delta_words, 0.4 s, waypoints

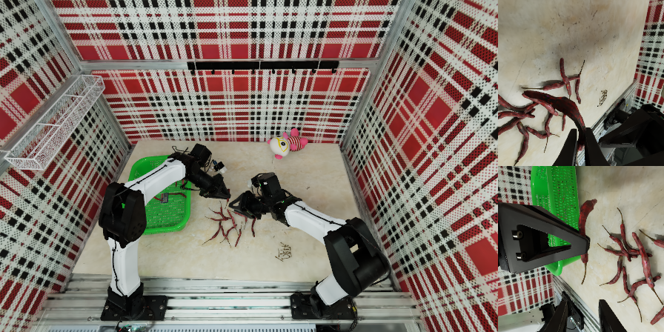R -54 736 422, -82 52 22, 53 85 -2, 28. L -88 751 481, 70 70 -13, 69 -71 -12, 6. Camera 878, 0 77 64, 100 0 0

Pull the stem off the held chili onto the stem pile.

R left 13 down 11 away 11 tipnear 9 cw 4 tipleft 1 close 1 L close 4
